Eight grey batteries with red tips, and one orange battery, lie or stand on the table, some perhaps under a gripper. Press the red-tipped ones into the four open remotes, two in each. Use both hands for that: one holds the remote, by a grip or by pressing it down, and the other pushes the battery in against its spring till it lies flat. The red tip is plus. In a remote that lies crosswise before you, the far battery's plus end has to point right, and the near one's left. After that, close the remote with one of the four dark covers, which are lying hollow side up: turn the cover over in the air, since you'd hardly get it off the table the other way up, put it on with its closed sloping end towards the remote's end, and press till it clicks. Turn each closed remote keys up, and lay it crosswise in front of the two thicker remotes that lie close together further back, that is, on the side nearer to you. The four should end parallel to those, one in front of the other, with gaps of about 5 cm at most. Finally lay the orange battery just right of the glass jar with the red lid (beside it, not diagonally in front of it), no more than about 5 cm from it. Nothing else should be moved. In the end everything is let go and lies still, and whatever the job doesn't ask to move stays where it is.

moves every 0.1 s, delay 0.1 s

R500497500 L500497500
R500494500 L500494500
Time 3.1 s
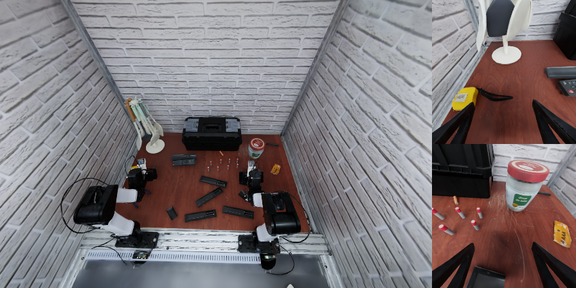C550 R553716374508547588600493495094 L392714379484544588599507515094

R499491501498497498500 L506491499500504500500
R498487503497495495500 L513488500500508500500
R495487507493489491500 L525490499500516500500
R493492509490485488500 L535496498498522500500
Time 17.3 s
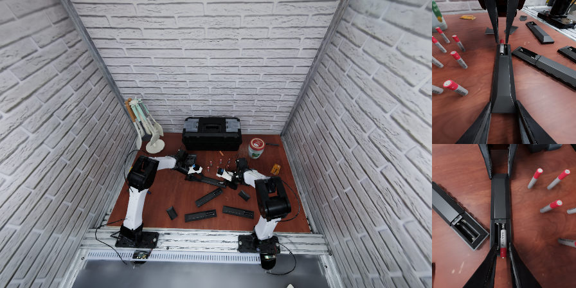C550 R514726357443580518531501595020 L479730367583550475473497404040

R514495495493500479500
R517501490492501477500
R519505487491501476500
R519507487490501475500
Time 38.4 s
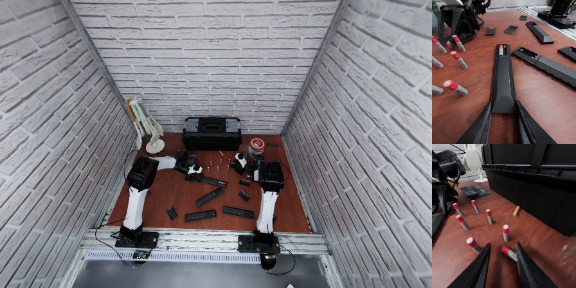C550 R528727394420529552556508582041 L479730367583550475473497404040

R489486511508497501500
R489489511507497501500
R490492511506498501500
R493492511505499501500
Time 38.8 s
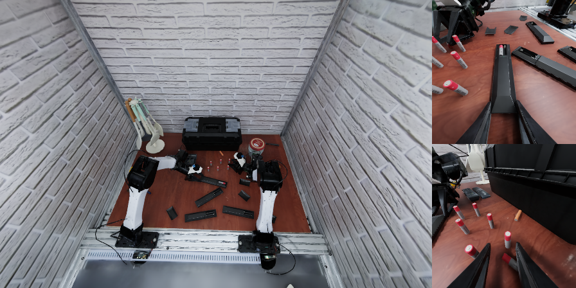C550 R525727395418527551555506584041 L479730367583550475473497404040

R493492511505500500500
R493491512505500500500
R494492511505500500500
R497492510505500500500
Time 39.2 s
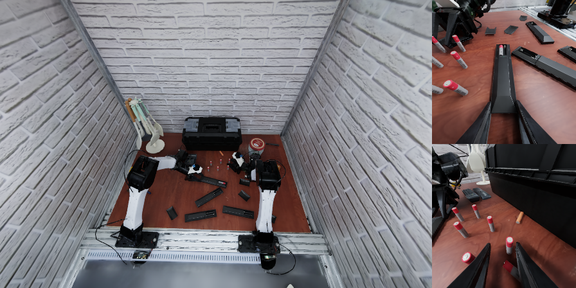C550 R523727396418526551554506584041 L479730367583550475473497404040

R500493509505500500500
R500493508504500500500
R500493508504500500500
R500493507504500500500
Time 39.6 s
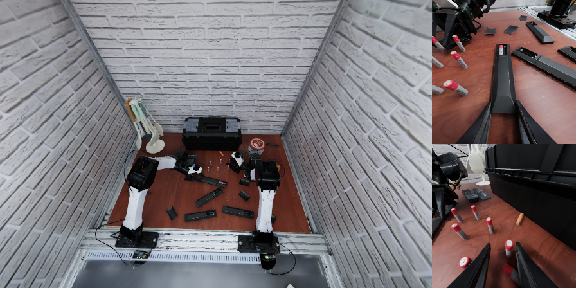C550 R522727397418526551554506584041 L479730367583550475473497404040

R500493506504500500500
R500495504
R500497502
hold
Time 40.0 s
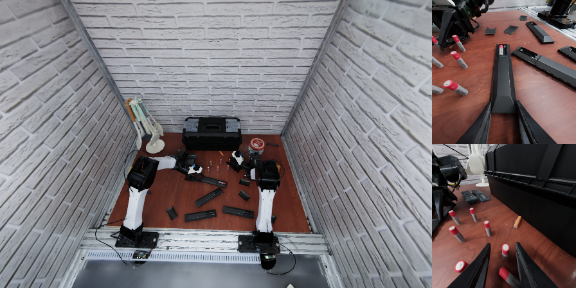C550 R522725399418524552554503584041 L479730367583550475473497404040

hold
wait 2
R500500502
R501500504
R501500504
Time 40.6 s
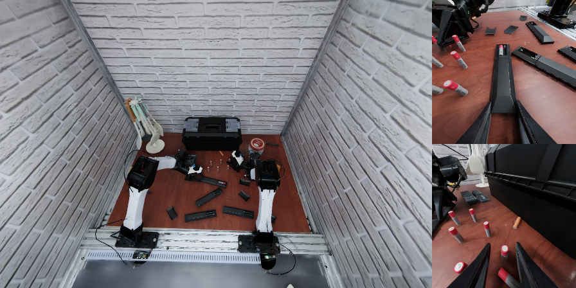C550 R522725399418523552554503584041 L479730367583550475473497404040

R501501502
R500502499
R500503499
R500503499
R501503499
R500502499498500500460
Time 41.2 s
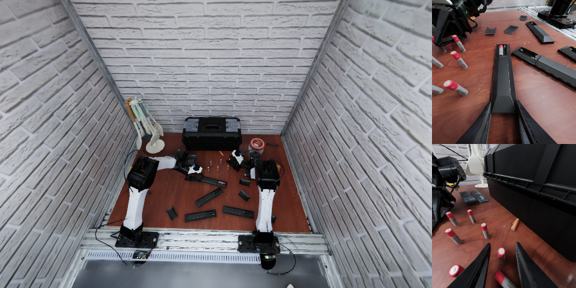C550 R523724400418523552554502584041 L479730367583550475473497404040

R500502499498500500460
R501501499499500500480
R501501500500501500491
R501501500500501500491
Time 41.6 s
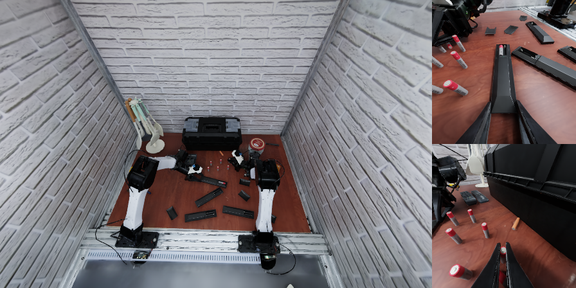C550 R522725400418523552554503584009 L479730367583550475473497404041

R501501500500501500491
R501498500
R501496500
R501487500
R501479499
R499466494498500496491
R496453489498498493491
R491449480497496486491
R486455471495494481491
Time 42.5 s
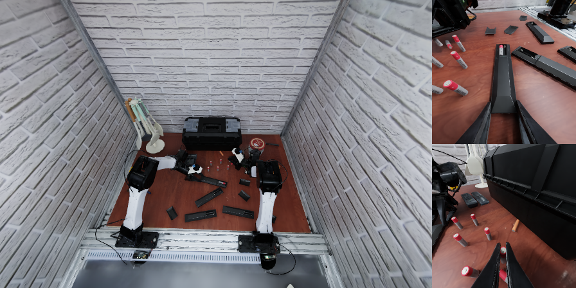C550 R522718399419528551555505584009 L479730367583550475473497404041

R483471464491493477491
R484481461489493475491
R487490459487493474491
R489493457487494474491
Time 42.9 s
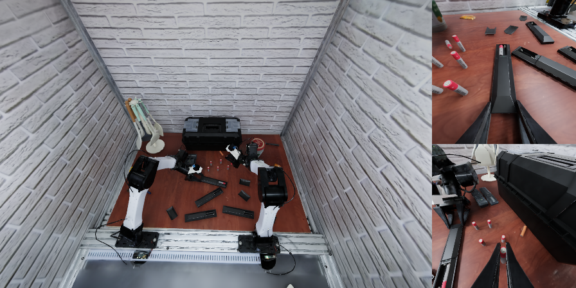C550 R517706391424547544550499587009 L479730367583550475473497404041

R490496456488494474491
R491498456489494474491
R491502458490493474491
R492506460490493474491
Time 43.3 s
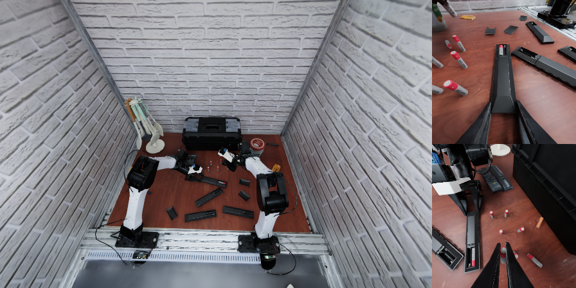C550 R511707379436570531543499590009 L479730367583550475473497404041

R493511461491494474491
R494514462491494474491
R496515466493495476491
R498513473495496480491
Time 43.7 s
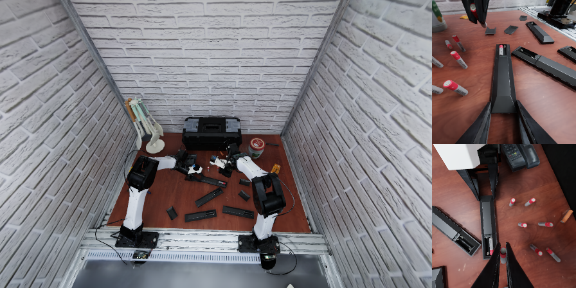C550 R507713367455587518536500593009 L479730367583550475473497404041

R500512479496497483491
R502509486496499488491
R502511490497500491491
R501510493497500494491
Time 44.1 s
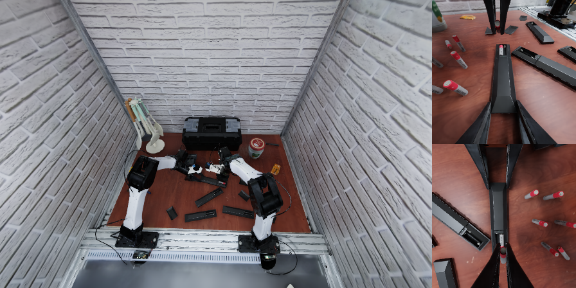C550 R505717361469594512531498595009 L479730367583550475473497404041

R500509494498500496491
R499509494498500497491
R499509494
R499508494
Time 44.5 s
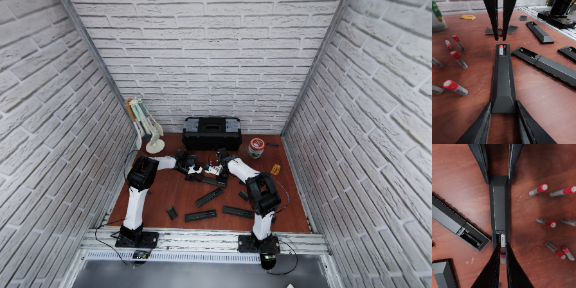C550 R506719360474596511531497595009 L479730367583550475473497404041

R499509494
R499510495
R499509495
R499507496
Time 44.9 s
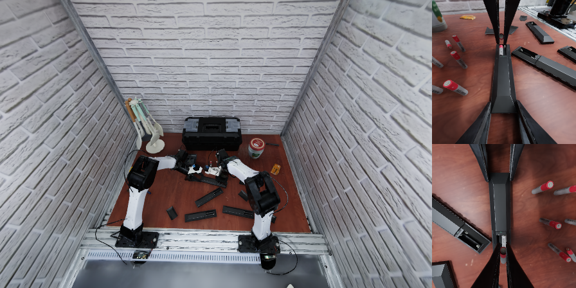C550 R506721360475596511531497595009 L479730367583550475473497404041

R499504496
R499503496
R499503495
R499503495
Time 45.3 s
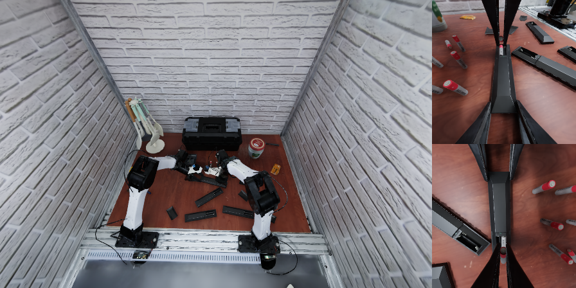C550 R506722360475596511531497595009 L479730367583550475473497404041

R499502495
R499500497
hold
hold
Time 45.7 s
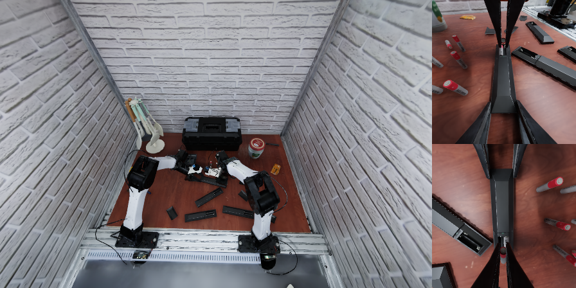C550 R506723359475596510531498595009 L479730367583550475473497404041

R499498500
R499498500
R499498500
R499498500
R499498500
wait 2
R495499500502498503491
R492500501504497505491
R493500501504497505491
R494498502504498504491
